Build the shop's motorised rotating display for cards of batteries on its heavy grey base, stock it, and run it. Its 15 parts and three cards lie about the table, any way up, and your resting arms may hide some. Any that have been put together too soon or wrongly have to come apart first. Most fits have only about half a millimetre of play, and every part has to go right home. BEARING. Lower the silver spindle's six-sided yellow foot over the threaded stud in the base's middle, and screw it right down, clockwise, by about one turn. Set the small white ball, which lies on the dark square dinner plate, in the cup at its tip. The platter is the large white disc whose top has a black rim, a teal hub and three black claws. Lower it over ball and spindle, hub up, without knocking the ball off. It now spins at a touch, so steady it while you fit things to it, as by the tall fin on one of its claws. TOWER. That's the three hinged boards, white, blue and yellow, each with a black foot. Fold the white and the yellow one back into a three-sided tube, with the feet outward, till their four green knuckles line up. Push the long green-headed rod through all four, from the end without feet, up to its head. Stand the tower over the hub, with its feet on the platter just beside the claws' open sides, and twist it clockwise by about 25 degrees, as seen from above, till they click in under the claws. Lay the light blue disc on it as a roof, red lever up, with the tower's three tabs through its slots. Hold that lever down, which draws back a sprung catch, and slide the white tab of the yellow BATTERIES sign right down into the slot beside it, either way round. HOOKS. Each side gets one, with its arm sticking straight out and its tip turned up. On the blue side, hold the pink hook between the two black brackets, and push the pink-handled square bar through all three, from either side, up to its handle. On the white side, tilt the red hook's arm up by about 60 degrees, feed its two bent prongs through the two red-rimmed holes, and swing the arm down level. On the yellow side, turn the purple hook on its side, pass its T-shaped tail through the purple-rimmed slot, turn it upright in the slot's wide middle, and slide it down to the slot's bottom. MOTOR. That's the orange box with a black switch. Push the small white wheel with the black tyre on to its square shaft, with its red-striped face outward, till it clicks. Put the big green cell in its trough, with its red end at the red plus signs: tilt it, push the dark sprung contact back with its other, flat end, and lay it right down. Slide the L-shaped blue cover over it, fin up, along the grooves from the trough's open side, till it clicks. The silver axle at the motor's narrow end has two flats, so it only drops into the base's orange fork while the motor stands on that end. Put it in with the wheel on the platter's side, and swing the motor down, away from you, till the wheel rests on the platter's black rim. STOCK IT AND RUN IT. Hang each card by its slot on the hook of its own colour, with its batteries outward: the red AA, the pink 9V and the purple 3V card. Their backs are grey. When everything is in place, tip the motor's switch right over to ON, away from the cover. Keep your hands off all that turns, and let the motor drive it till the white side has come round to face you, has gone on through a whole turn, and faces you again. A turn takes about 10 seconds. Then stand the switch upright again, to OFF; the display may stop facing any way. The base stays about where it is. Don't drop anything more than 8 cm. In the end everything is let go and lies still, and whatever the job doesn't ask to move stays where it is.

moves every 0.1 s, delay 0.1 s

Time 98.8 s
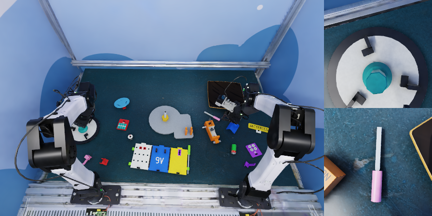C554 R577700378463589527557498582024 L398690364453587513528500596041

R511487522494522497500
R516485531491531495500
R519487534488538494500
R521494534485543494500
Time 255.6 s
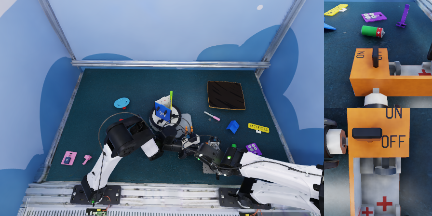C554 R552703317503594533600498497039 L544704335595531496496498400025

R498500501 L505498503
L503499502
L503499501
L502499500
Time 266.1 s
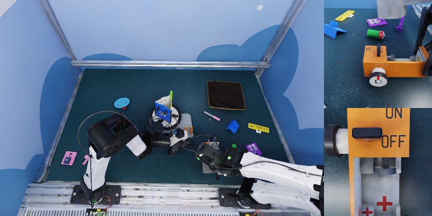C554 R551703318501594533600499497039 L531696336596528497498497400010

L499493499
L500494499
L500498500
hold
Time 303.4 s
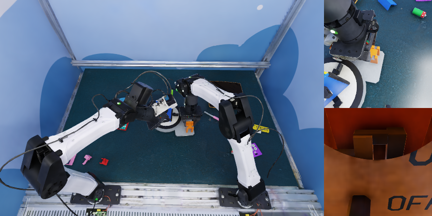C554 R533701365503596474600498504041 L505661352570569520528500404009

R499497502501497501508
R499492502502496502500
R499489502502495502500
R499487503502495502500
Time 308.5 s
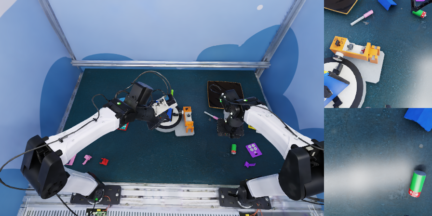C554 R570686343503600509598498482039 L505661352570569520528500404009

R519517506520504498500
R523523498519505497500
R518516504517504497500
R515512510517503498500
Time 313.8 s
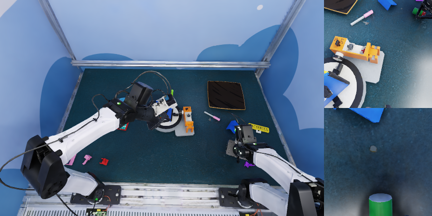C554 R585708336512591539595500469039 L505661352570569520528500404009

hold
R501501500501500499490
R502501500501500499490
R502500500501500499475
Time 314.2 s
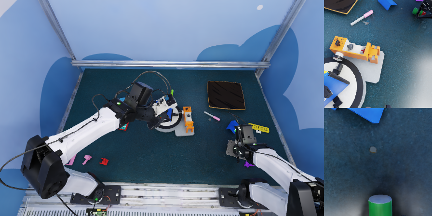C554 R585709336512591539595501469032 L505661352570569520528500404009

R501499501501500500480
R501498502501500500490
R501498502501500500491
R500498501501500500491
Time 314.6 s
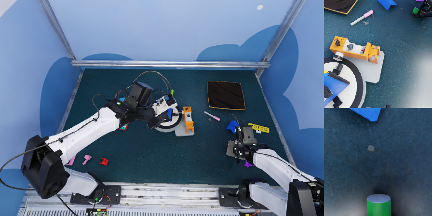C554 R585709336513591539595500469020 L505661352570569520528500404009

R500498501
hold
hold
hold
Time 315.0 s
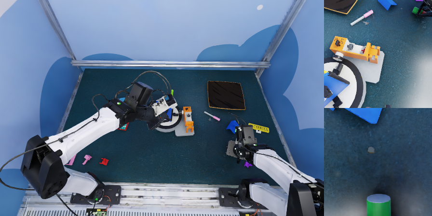C554 R585708336513591540595500469020 L505661352570569520528500404009

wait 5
R500497500
R500493500
R500486500
R500479501
R500478502
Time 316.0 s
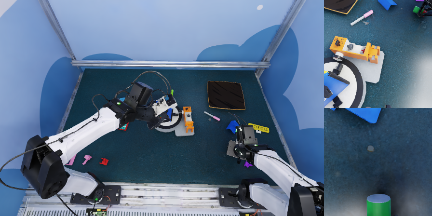C554 R585707336513591540595500469020 L505661352570569520528500404009

R500481501
R500490497
R500495497
R500497499
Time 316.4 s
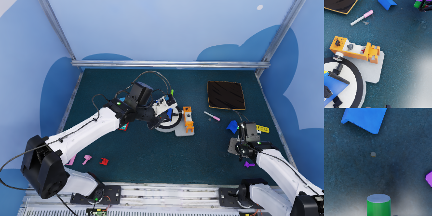C554 R585702336513590541595501469020 L505661352570569520528500404009

R500496501
R500495502
R500495503
R500496503
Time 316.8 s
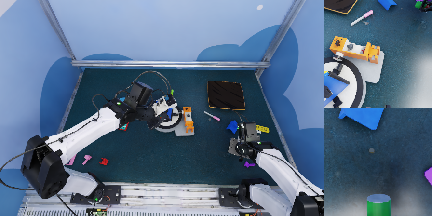C554 R585702336513591539595500469020 L505661352570569520528500404009

R500498502
hold
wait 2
R495497503498498501490 L503505501500497499500
R491493507497497502490 L506511502501494498500
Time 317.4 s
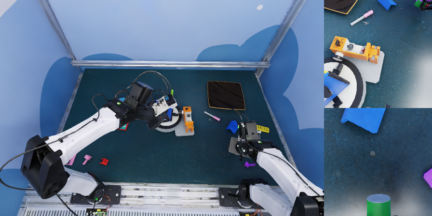C554 R585701336513591540595500469020 L506661352570569520528500404009

R481484517493494504490 L514525506504485495500
R472479523490492507490 L521535512507477491500
R460475530486490510490 L528541519510468487500
R453475531483490512490 L533540529514461483500
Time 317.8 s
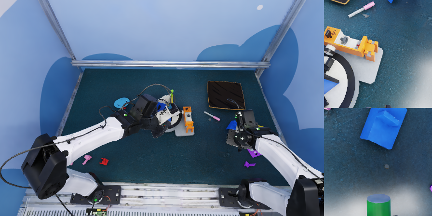C554 R581694345509593535596501473020 L509673349567569527537500407009

R447480528479489513490 L533536535515459481500
R445484524477490513490 L529530537515458479500
R442491518474491513490 L520511536515464480500
R440495514473491513490 L513497531513471481500
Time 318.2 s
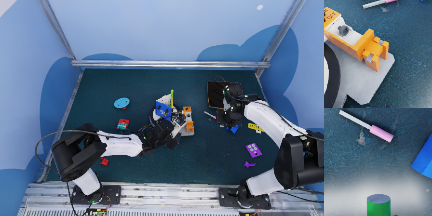C554 R567686362496598522598508484020 L519693352560561552563504422009

R437501508471492512490 L505487524510480485500
R436505503470493512490 L500486518507487489500
R440509496470494510490 L499491512505491493500
R446511491471495509490 L499497508503494496500
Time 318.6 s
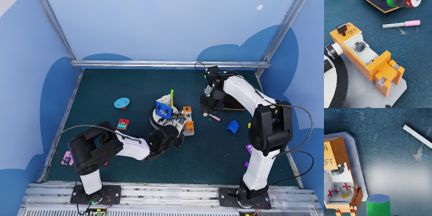C554 R548685375484599501598516492020 L522692357557549566576501434009

R462509483475497507490 L498500506502496498500
R474507479480499505490 L498503504501497499500
R487503476484500503490 L499503502
R492501480488501502490 L499502502
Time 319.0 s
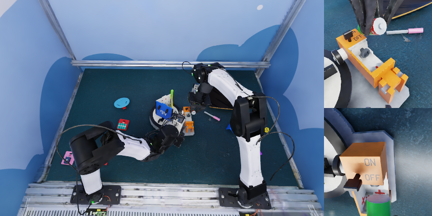C554 R536688377478596485598521494020 L522691358556546569578500437009

R494502483491501502490
R494504484492500501490
R494504485492500501490
R494504486492500501490
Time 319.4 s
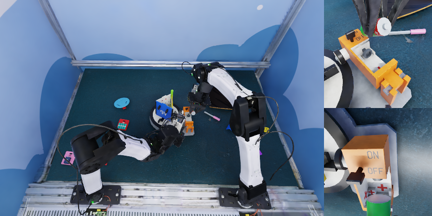C554 R536687376477596482597522493020 L522691359555546570578500438009

R495504488493500501490
R497503492495501501490
R499501496
hold
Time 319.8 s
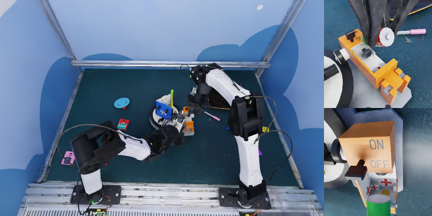C554 R534688373476594476597522491020 L522691359555546570578500438009

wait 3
R501501500
R501503500
R501505499
R500508499500501499490
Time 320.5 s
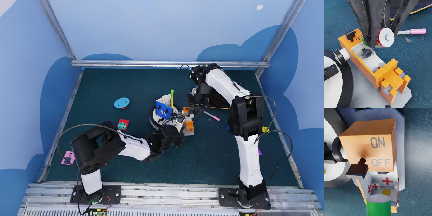C554 R534689372476594475597523491020 L522691359555546570578500438009

R499510500
R498510502502502499490
R498507503
R497506504
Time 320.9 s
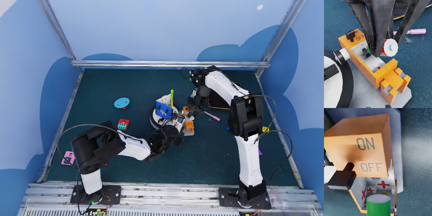C554 R534692371476594473597521488020 L522691359555546570578500438009

R498506504
R498506504
R499506504502500500490
R498504505
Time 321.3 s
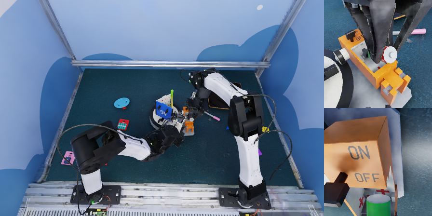C554 R534694371476594474597521488020 L522691359555546570578500438009

R498505505
R499505504
R499505503
R499505502
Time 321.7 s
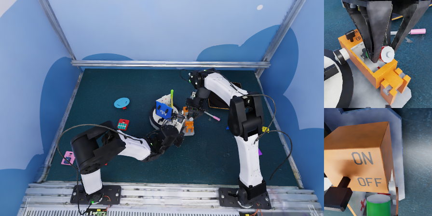C554 R534694371476594475597521488020 L522691359555546570578500438009

R499504502
R499504502
R500503502
R500503501
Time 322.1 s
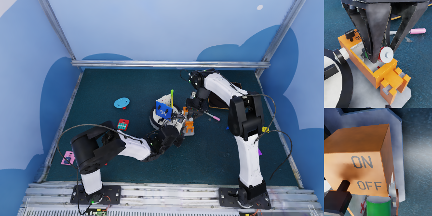C554 R534695371476594475597522488020 L522691359555546569578500438009

R500502501
hold
hold
hold
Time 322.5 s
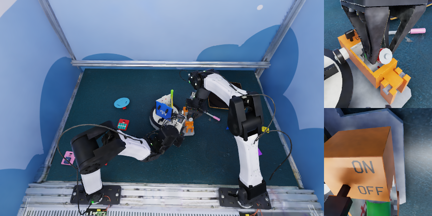C554 R533696372476594475597522488020 L522691359555546569578500438009

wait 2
R501499502
R502499502
R502500504502501500490
R503500506
R503500508503501500490
R502500508
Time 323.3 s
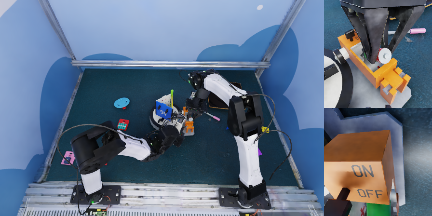C554 R534696372476594476597521488020 L522691359555546569578500438009

R501501508503500501490
R501501509504500501490
R501501510504500501490
R500501510504500501490
R500501509504500501490
R500501509503500501490
R500501509503500501490
R500501509503500501490
R500500508503500501490
R500501508503500501490
R500500508503500501490
R500500508503500501490
R500500507503500501490
R500500505
R500500503
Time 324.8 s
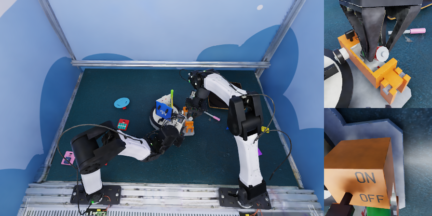C554 R534696374476594478597522489020 L522691359555546569578500438009

hold
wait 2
R499500500502499500490
R498501499503499500490
R498502499507499500490
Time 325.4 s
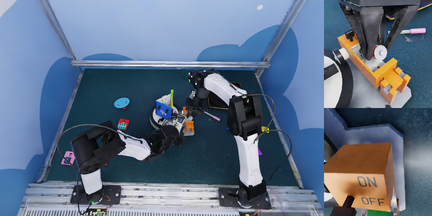C554 R533697374475595479597523489020 L522691359555546569578500438009

R498501499510499501490
R498499501515499501490
R499499502517500500490
R499500503518500499490
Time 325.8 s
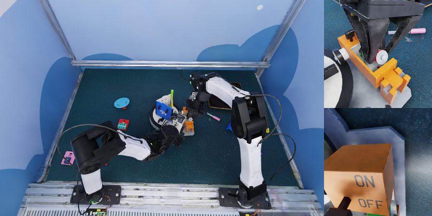C554 R533698374473595487596526492020 L522691359555546569578500438009

R500501505519501499490
R500501506519502499490
R499502506519502499490
R499502506519502499490
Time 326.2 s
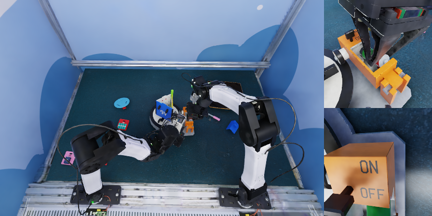C554 R534699373472596503596528497020 L522691359555546569578500438009

R499502507519502499490
R500502505517502500490
R500503505517502500490
R500503505516502500490
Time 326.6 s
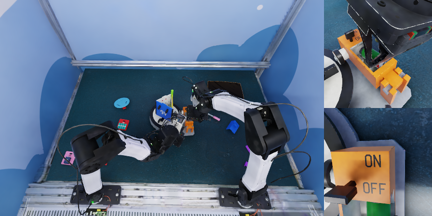C554 R533699374472594519596529502020 L522691359555546569578500438009

R500504505516503499490
R499504504514503499490
R500504503513503499490
R500503501510502499490
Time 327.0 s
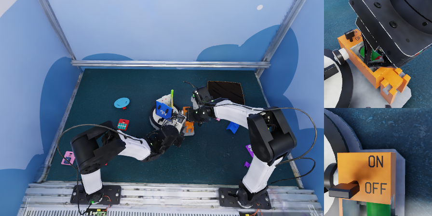C554 R533700375471590533596529505020 L522691359555546569578500438009

R501504499507502499490
R502504499505502498490
R502504499503501497490
R502505499503501496490
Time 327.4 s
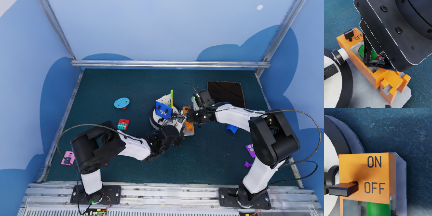C554 R533700375470587539595531506020 L522691359555546569578500438009

R502505499502501496490
R502505499502501496490
R502505499502501496490
R502505499502501496490
R502505499502501496490
R502505499502501496490
R502505499502501496490
R502505499502501496490
R502505499502501496490
R502505499502501496490
R503504500502501497490
R504504501502501497490
R504503501501501498514
R503502501
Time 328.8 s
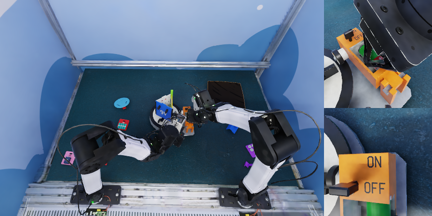C554 R533700375470587539595531506021 L522691359555546569578500438009

R502501500500500499500
R501502495498499500493
R501503492496499500493
R499504491496499500500
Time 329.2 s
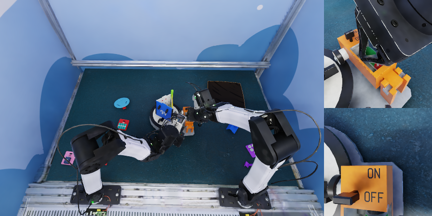C554 R534699378471586543595530505028 L522691359555546569578500438009

R499503489496498500500
R499501488496498500500
R501498487496498500500
R502495485496498500500
R504489482496498500500
R506483480496499500500
R508477477496499500500
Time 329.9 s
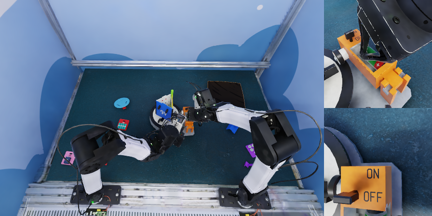C554 R534698378471585543595530505026 L522691359555546569578500438009

R509476474495498500500
R508481475494498499500
R507487476494498499500
R503493479494498499500
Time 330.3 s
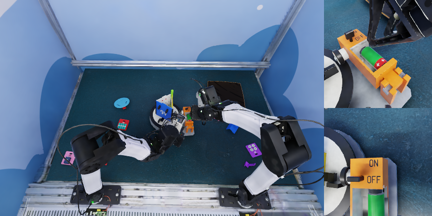C554 R537691375471585544595530505026 L522691359555546569578500438009

R501495482495498500500
R500495485496498500500
R499495486496498501500
R499495486496498501500
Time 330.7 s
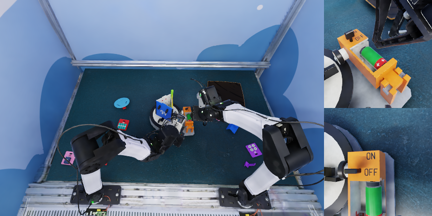C554 R538691374472586542595529504026 L522691359555546569578500438009

R499494486497498501500
R499495488497498501500
R499498491497498500500
R499503493497499500500
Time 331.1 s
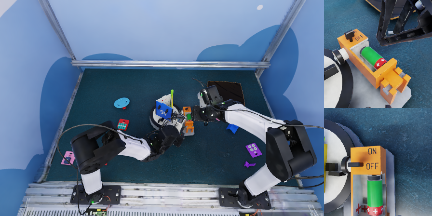C554 R538689372471586542595530505026 L522691359555546569578500438009

R499503496
R499502499
hold
hold
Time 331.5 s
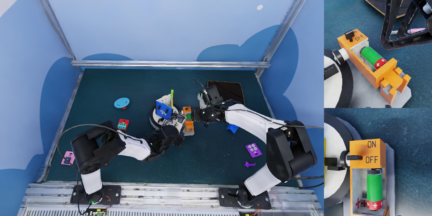C554 R538689371471587540595530505026 L522691359555546569578500438009

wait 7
R505500501500497499500
R510498500499495497500
R526495499497487493500
R541491497495481489500
R556489497494473485500
R563492492493466483500
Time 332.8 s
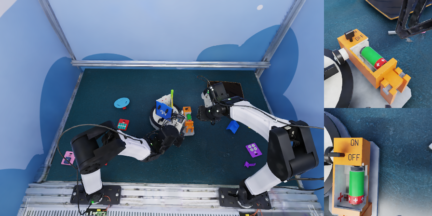C554 R547687372473590535596524512026 L522691359555546569578500438009

R566503486490461481500
R567512481487458480500
R565518480486457480500
R565520481487457480500
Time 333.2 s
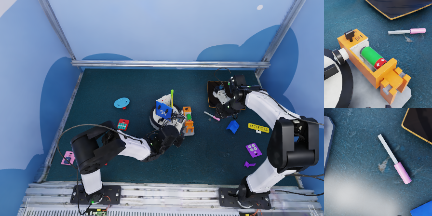C554 R569687372481596522592509539026 L522691359555546569578500438009

R560521483489460482500
R555522486490463483500
R540517489492471487500
R528512492494478490500
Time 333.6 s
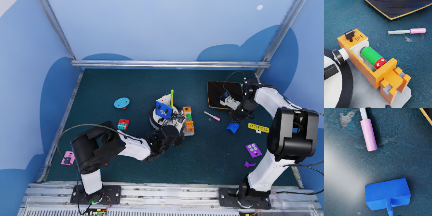C554 R587695369492599508575500567026 L522691359555546569578500438009

R516504494495486494500
R509501495496491496500
R506500495496495498500
R505500495496497499500
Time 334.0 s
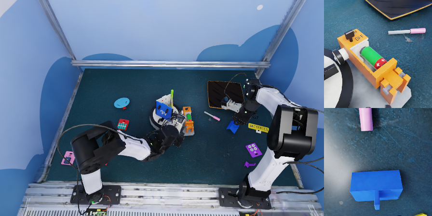C554 R591697368497600506565497576026 L522691359555546569578500438009

R504500495496498499500
R504500495496499499500
R503500495497499499500
R502500495
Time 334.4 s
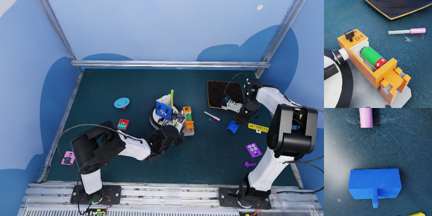C554 R592697368498600504563498578026 L522691359555546569578500438009

R501500496
R500500498
hold
hold
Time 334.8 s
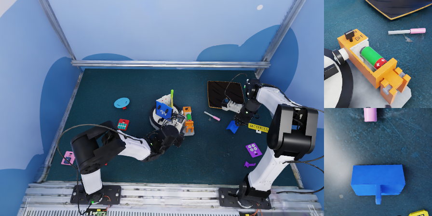C554 R593697366499600502563499578026 L522691359555546569578500438009

hold
R499503500
R499507501
R499513501
R499517500
R499519499
R499516499
